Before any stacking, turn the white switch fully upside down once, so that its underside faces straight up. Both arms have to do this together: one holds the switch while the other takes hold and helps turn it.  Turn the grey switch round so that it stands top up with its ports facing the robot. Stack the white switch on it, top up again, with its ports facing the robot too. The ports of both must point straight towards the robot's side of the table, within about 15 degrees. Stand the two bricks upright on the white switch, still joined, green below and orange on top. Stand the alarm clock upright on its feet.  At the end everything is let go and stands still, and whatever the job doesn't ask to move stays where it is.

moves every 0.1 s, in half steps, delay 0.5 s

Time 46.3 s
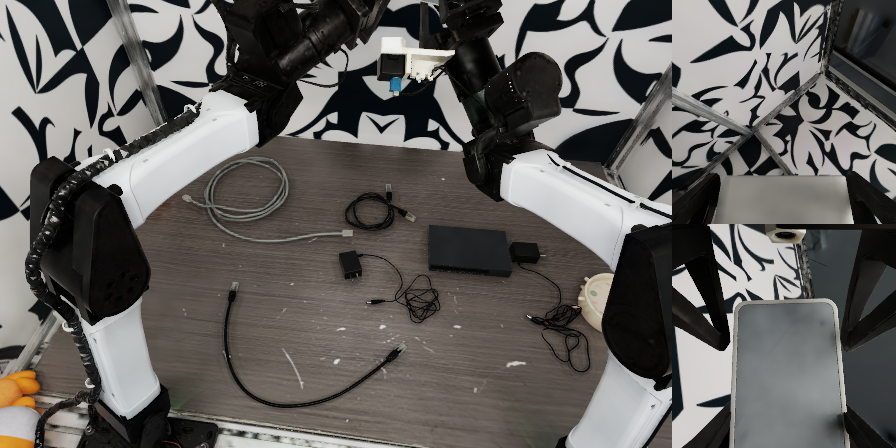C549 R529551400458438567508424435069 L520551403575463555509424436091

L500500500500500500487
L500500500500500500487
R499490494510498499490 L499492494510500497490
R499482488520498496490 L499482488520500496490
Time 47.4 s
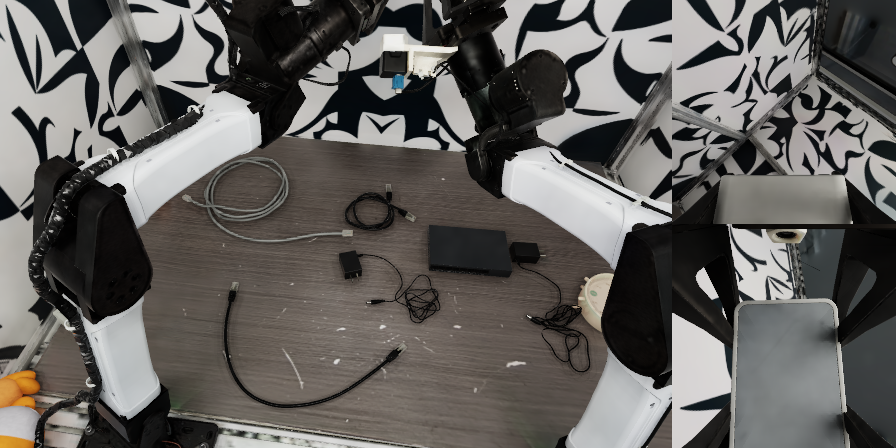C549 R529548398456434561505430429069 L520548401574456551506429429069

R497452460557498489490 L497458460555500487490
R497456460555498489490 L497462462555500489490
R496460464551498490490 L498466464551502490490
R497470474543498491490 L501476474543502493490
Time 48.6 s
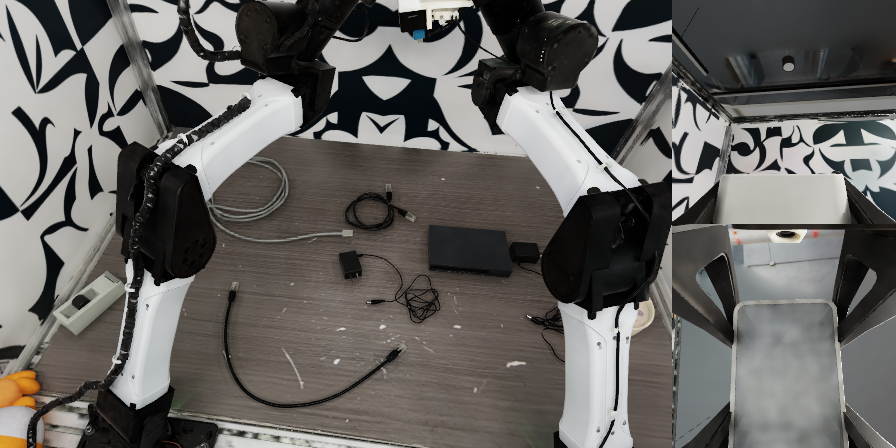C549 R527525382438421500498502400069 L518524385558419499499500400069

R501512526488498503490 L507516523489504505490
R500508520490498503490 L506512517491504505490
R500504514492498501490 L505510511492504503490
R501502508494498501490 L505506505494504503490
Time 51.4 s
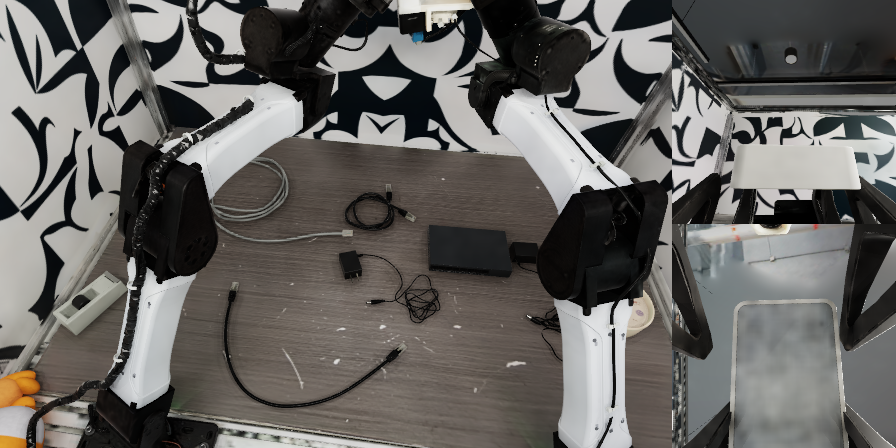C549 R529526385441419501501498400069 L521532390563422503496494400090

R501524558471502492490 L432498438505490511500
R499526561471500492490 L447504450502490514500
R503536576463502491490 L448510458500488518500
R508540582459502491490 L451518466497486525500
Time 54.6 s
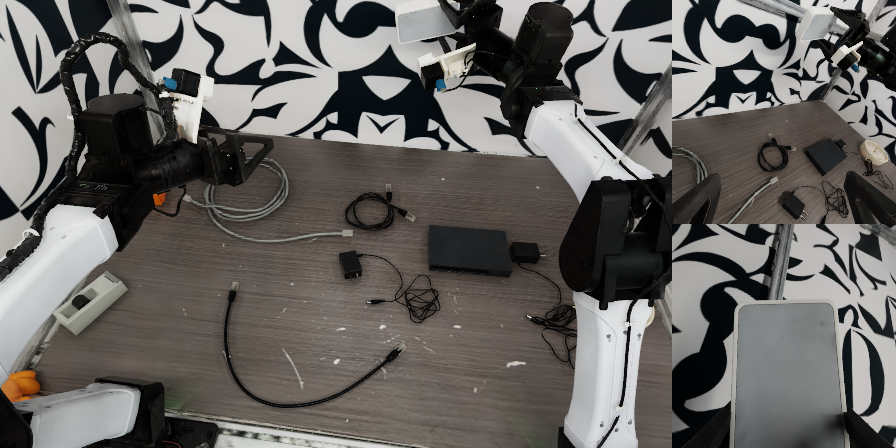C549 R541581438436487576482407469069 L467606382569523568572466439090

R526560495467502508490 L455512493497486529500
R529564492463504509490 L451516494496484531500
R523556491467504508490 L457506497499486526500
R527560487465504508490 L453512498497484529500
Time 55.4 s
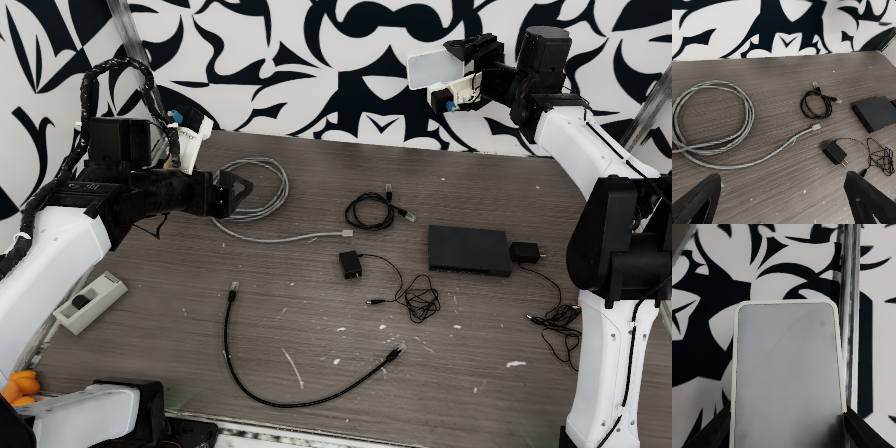C549 R549604440440516578481402506069 L454625378548555569588479457090

R521552477467504510490 L456526503493484527500
R523556471465506510490 L470514504496490519500
R524558465461506513490 L484498504503496510500
R520548469467506512490 L493488507506498503500
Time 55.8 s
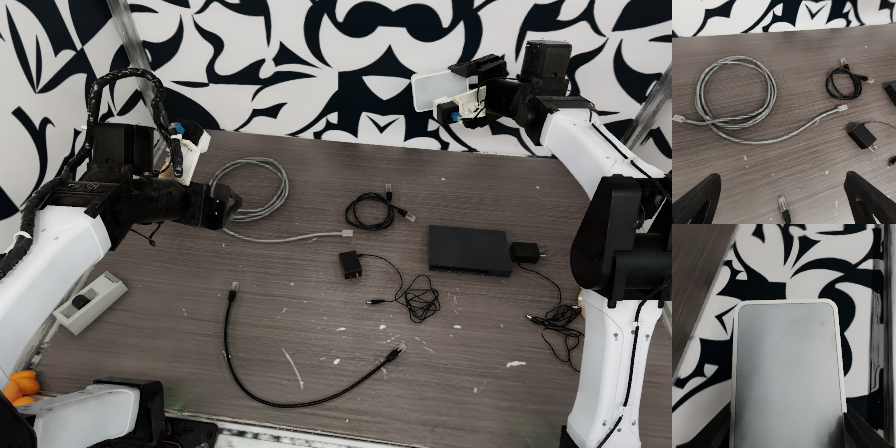C549 R553615438442530576482405524069 L447631376534566567593488464090

R521554461463506513490 L499486506506500501500
R521558455459508513490 L501486506506500501500
R515546460467506512490 L501486506508502501500
R516548454463508513490 L501486506508502499500
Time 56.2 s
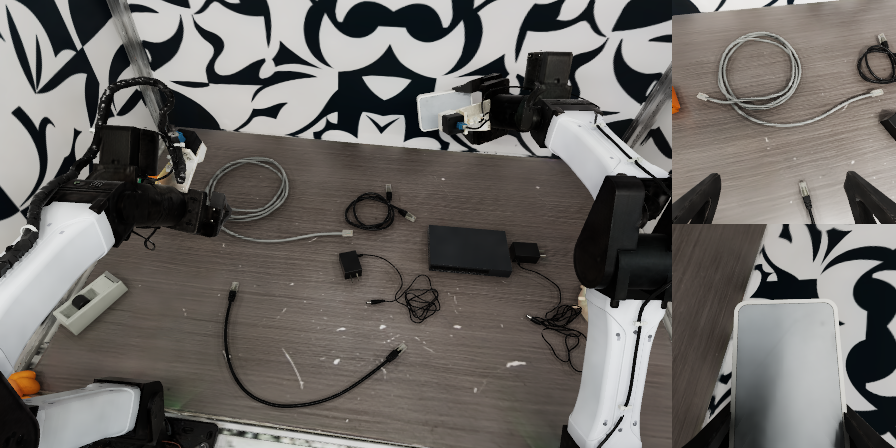C549 R557625434444543571484410541069 L441637376521573564596497471090

R520550447459508513490 L501486506508500499500
R515538456467508512490 L503486506506500499500
R518540447463508513490 L503486506506500499500
R516548438457510513490 L501488506
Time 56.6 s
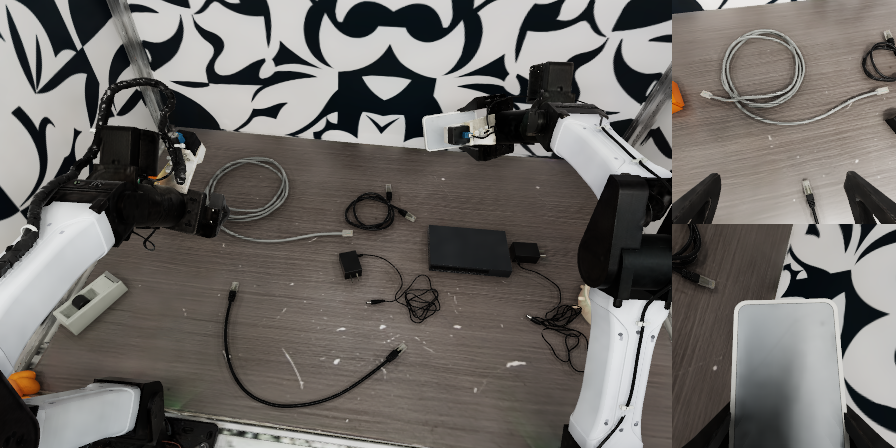C549 R561634429446554564487419557069 L441637376520574564596498472090

R512534448465508514490 L500490504
R512538438460510515490 L500492504
R512538430456510516490 L500494502
R507528441464508515490
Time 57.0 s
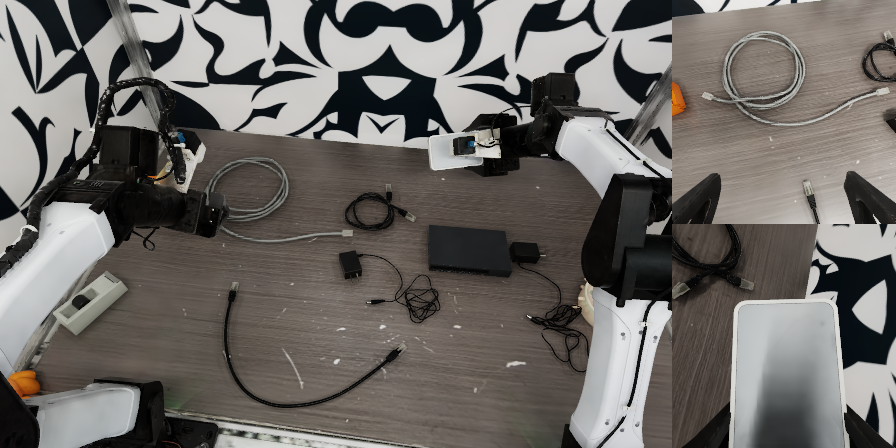C549 R564642423447564556490430571069 L441637376520573565596499472090

R508532431460510515490
R507534423454512516490
R507536406446512517490
R508532400444514517490
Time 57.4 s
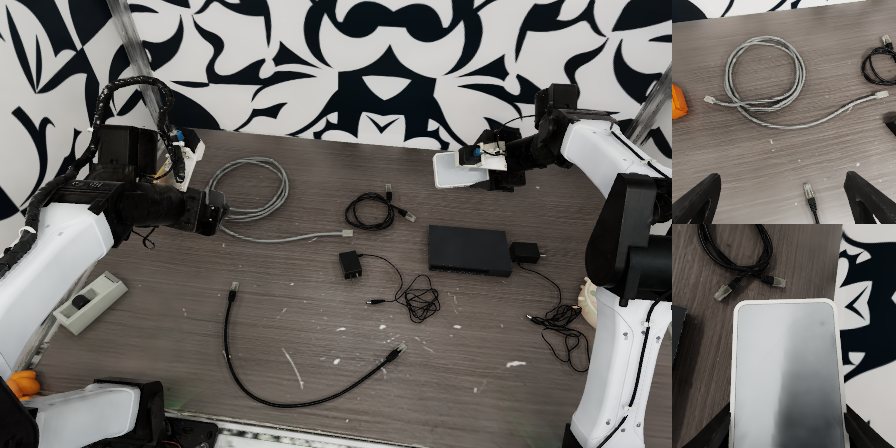C549 R567649416448572546493443582069 L441636376520572566596499472090

R507530396442514517490
R503526393440516518490
R498524405448514517490
R496530416454514516490
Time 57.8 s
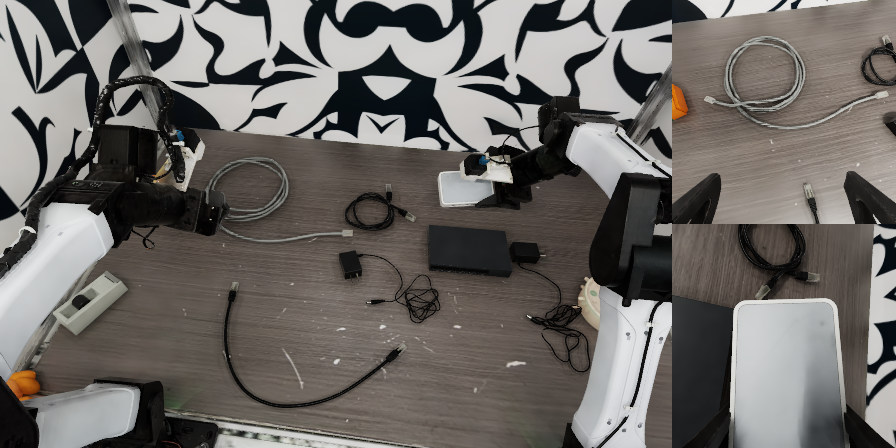C549 R569654407447578534497459591069 L441636376520572566596499472090

R492538438465510514490
R493538461475510513490
R493532475483508512490
R492534483487508512490
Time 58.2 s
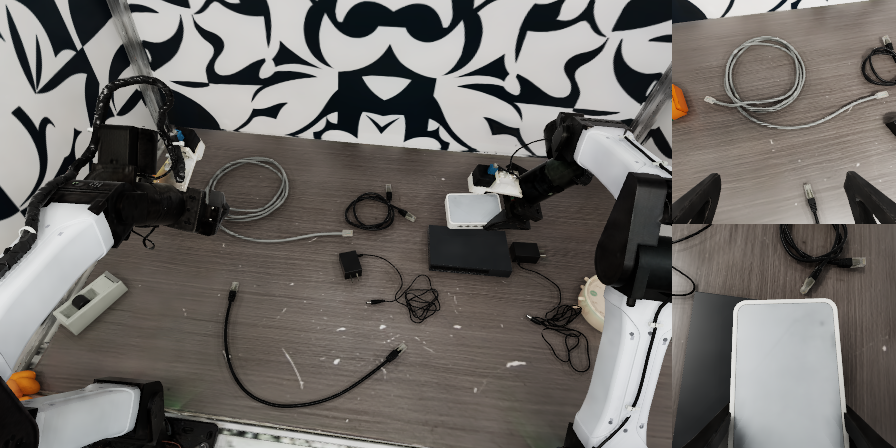C549 R572659395446582518503481598069 L441636376520572566596499472090

R492534487489508509490
R493534489489508509490
R493532489489508511490
R491534489489506511490
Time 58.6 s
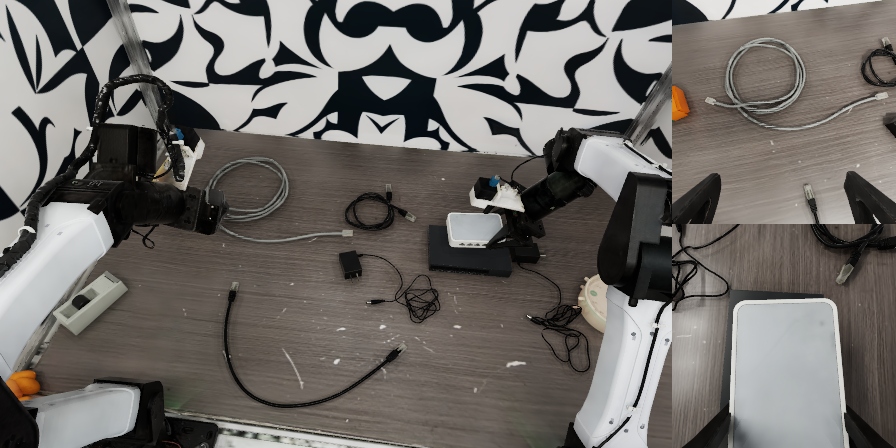C549 R573664387445583508505494600069 L441635377520572567596500472090

R492536487487506512490
R490538487487506512490
R490536485485506512490
R490536483485506512490
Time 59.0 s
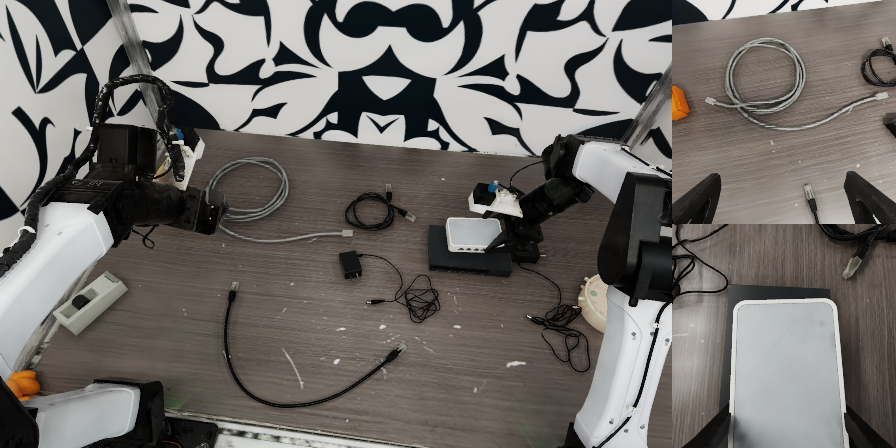C549 R573667387445583509506494600069 L441635377520572567596500472090

R490532483485506512490
R490528483485506512490
R490528483485506512490
R490526483485506512490
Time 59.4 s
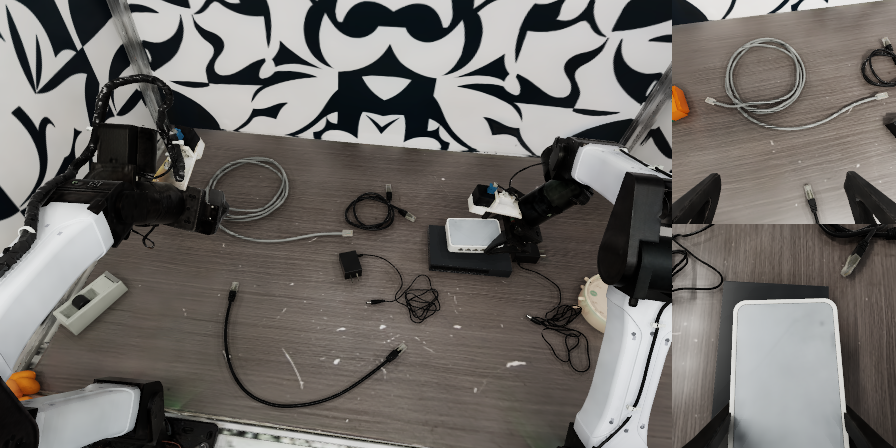C549 R573668388445583510506492600069 L441635377520572567596500472090

R490524483487506510490
R491510489491506509490
R493506493495502505490
R496504497
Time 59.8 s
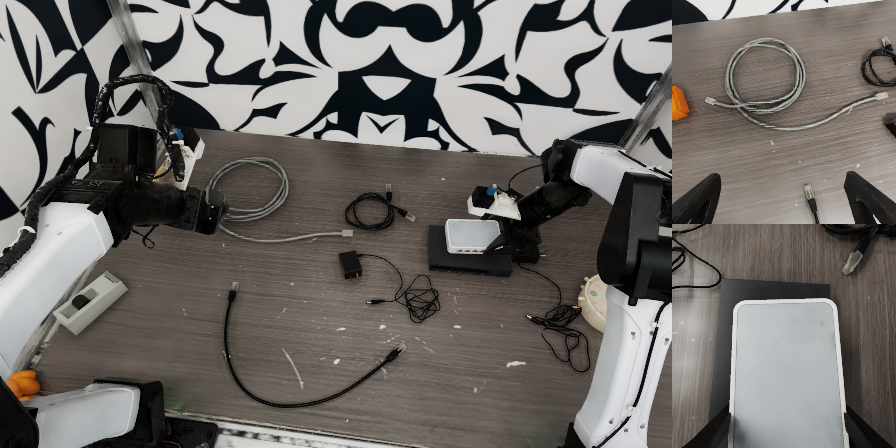C549 R573669388445583509506493600069 L441635377520572567596500472090

R496504499
R498504498
R498504498
R500504498
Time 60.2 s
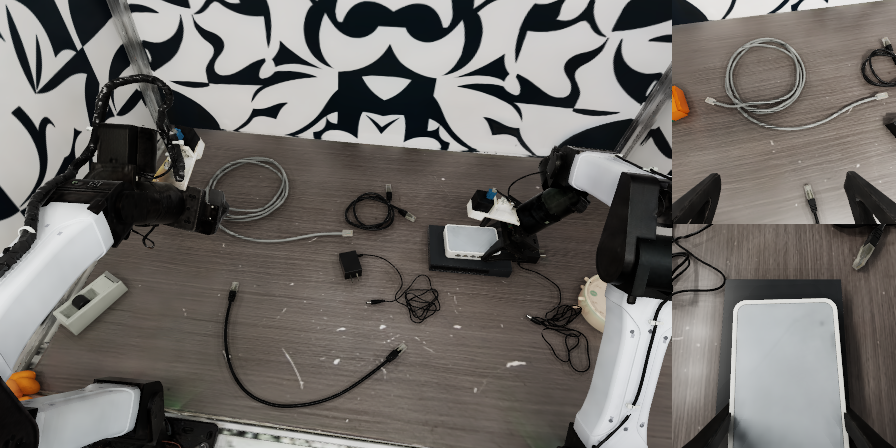C549 R572671386442581507509498600069 L441635377520572567596500472090

R500504498
R500504498
hold
R502504498
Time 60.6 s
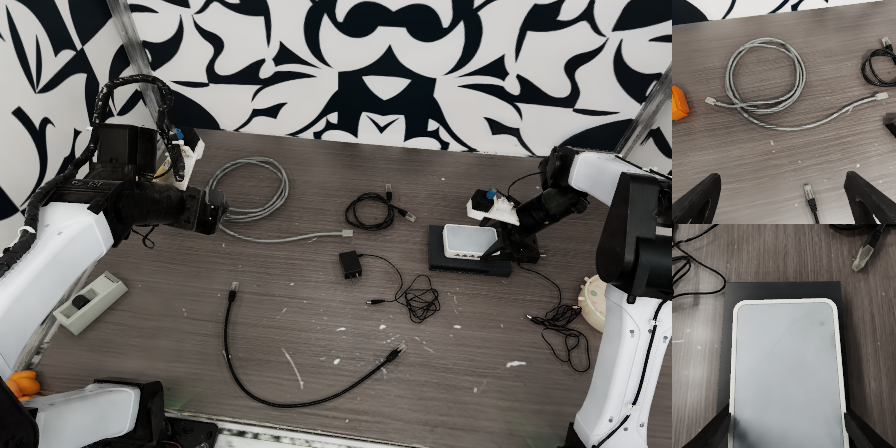C549 R572671386441581507509498600069 L441635377520572567596500472090

R502504498
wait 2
R502502500500500498522
R502504498500500498522
R502500500500500498516
R504500500
R504500500
R504500500
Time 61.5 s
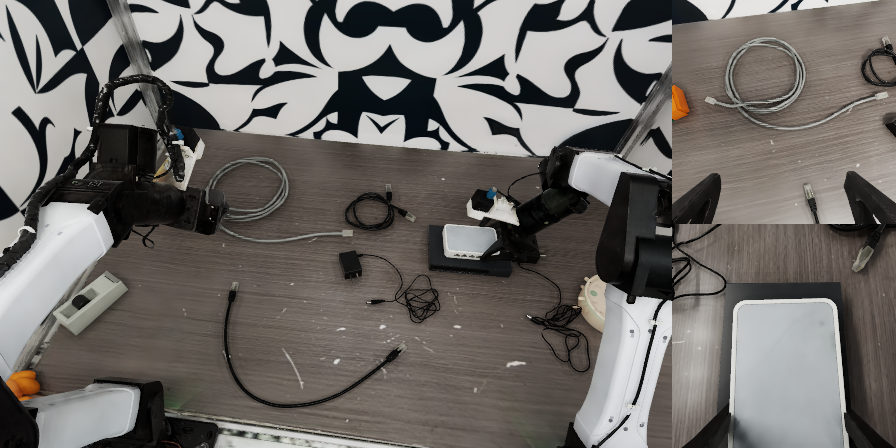C549 R572672386441580507509499600071 L441635376520572567596499472090

R518474500 L482506518493510511500
R530448498 L464510537486520520500
R538424495 L450516553481530529500
R544406497 L448524551478538533500
R546408478509502493494 L453530542476544535500
R544414462512502484494 L454532538474546535500
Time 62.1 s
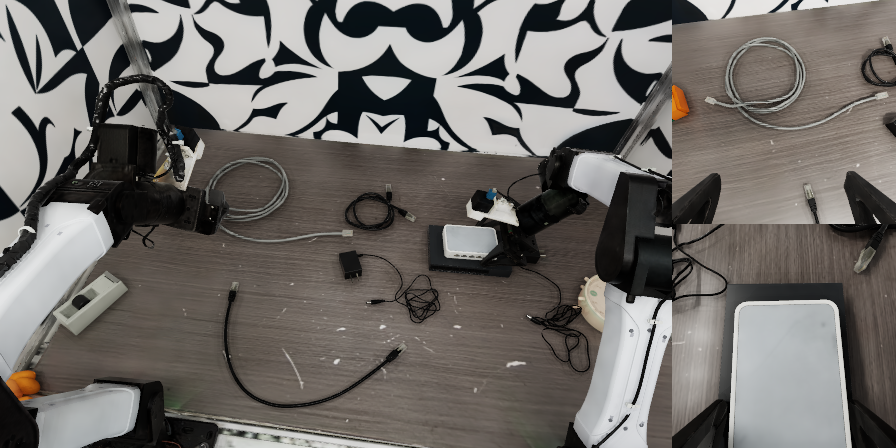C549 R571672385440580506509499600089 L441635377520572566596500472090

R545424444519504471486 L452536534472546536500
R551424439528506462489 L450538534472544536500
R559436442533508456484 L446544533470542538500
R569448453536510451490 L443546531470542538500
